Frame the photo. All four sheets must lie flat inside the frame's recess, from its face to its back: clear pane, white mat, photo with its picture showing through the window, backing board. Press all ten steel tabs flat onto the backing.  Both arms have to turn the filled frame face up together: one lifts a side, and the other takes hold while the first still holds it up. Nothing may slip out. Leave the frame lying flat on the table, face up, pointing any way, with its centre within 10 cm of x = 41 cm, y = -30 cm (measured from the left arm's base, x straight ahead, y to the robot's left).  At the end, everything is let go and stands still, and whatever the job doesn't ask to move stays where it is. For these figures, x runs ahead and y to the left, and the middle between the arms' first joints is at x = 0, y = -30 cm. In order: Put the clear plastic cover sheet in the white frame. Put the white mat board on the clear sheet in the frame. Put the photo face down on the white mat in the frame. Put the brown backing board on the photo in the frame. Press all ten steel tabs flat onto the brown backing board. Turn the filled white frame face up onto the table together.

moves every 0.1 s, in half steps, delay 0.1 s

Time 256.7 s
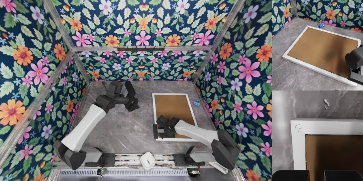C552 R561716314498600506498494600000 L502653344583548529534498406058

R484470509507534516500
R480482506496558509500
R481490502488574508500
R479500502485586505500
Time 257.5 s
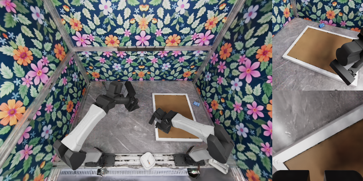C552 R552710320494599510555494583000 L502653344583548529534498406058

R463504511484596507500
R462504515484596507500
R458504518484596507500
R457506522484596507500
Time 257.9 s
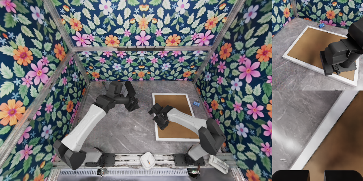C552 R547711325496600509586499550000 L502653344583548529534498406058

R456508526484596507500
R468512516485578505500
R480516508485558503500
R491514496485534501500
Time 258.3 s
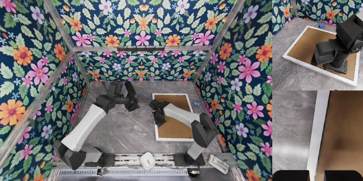C552 R541712330498600508599501511000 L502653344583548529534498406058

R497510493487520501500
R500506492489512502500
R502504492491508502500
R504504491491504502500
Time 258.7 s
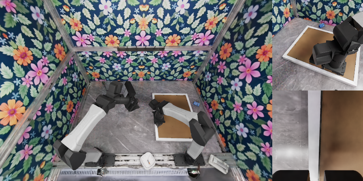C552 R540713330499600506600501501000 L502653344583548529534498406058

R504504491491504502500
R504504493492502500500
R503504495
R501502496
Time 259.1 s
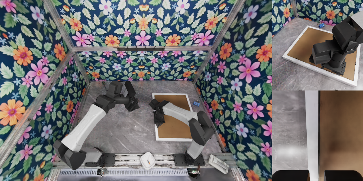C552 R540713330498600503600502499000 L502653344583548529534498406058

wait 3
R500502502
R499504504
R502508502
R502512498496500497500
R505514497
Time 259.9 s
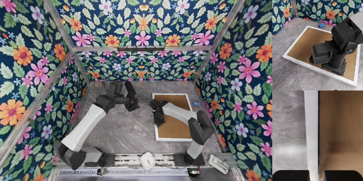C552 R540714329498600502600502499000 L502653344583548529534498406058

R505516497497500495500
R503514496496500497500
R505516497495500495500
R539538498499498477500
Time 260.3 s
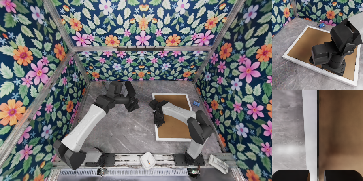C552 R540715329499600501600501498000 L502653344583548529534498406058

R574558499502496460500
R635568501503486427500
R697576504505478395500
R695578504505476395500
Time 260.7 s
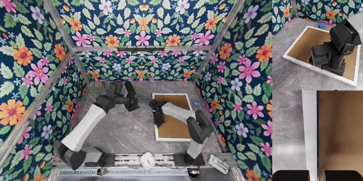C552 R541715329500600500600500499000 L502653344583548529534498406058

R683574503506478403500
R500500500500500500500
R500500500500500500500
R494494507
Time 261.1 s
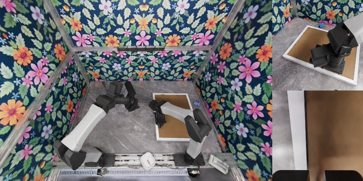C552 R545716330511599501599489500000 L502653344583548529534498406058

R497494505
R496494507
hold
hold
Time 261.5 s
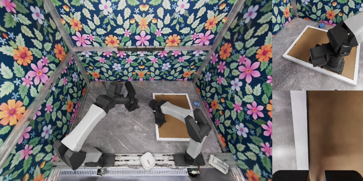C552 R545716331510599501599490500000 L502653344583548529534498406058

hold
R497486504505500503500
R494472507511500506500
R503466496511482508500
R511460484510466510500
R526468464505442507500
R542486443498424502500
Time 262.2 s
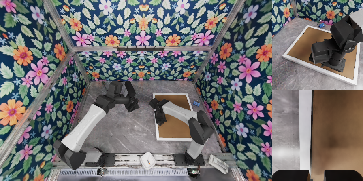C552 R545711331506600506600494507000 L502653344583548529534498406058

R551500433493412496500
R550504435493406496500
R546502444496404499500
R547502451498402502500
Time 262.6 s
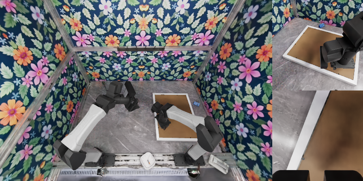C552 R552710323504600504590494543000 L502653344583548529534498406058

R543504458499402504500
R541506461501400504500
R536508467503400505500
R535508468505400503500
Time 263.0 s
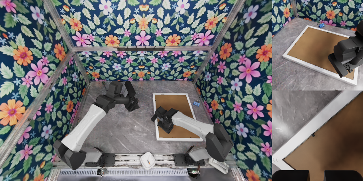C552 R558709317500600504562497578000 L502653344583548529534498406058

R530510474507402504500
R528512475509402504500
R523518480504422501500
R518524483499442496500
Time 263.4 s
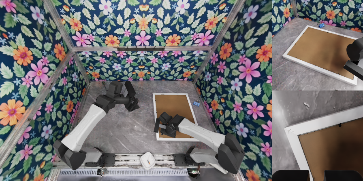C552 R562709312494600506522495597000 L502653344583548529534498406058

R511524488497464495500
R508520489498476498500
R506516491498484498500
R506514489498488498500
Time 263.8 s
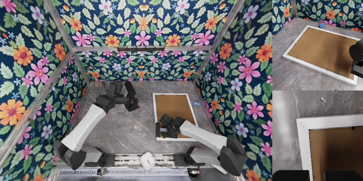C552 R563711312494600505506495600000 L502653344583548529534498406058

R506514489498492498500
R504514489498492498500
R504510491
R501504494
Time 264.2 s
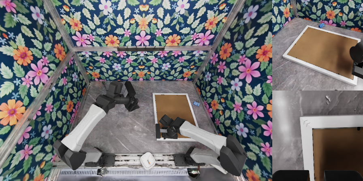C552 R563712311495600504503496600000 L502653344583548529534498406058

hold
hold
hold
hold
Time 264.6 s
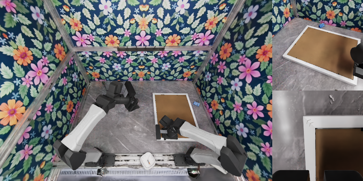C552 R563712310495600504501496600000 L502653344583548529534498406058

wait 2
R505500497498502498500
R509500494497502495500
R509500494
R509500494
R509506494495502495500
R509510494493502492500
R509514496491502492500
R507518495490502490500
R507516495492502490500
R507514497493502492500
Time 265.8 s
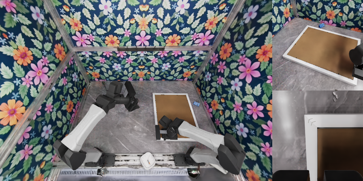C552 R564714310498600501501499600000 L502653344583548529534498406058

R507512497495502495500
R507512497493502492500
R501524486488500498500
R497538477483498503500
R505540507497492495500
R513542537511486488500
R515542536509486486500
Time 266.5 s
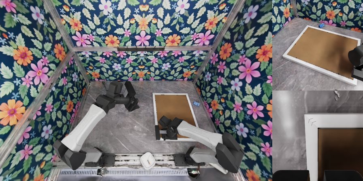C552 R564715310499600501500499600000 L502653344583548529534498406058

R515542528505488487500
R509536477483496494500
R500500500500500500500
R500500500
